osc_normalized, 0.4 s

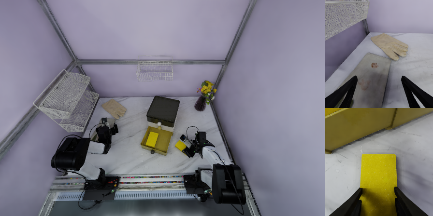R 208 -242 17, 33 41 -85, 76 -65 -2, 55. L 372 344 75, 88 31 -37, 28 -95 -11, 95. Camera -122 -59 891, 63 -2 -77, -2 -100 1

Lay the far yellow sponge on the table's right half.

[-0.006, -0.002, -0.001, 0.004, 0.000, -0.007, -0.91, 0.000, 0.000, 0.000, 0.000, 0.000, 0.000, -1.00]
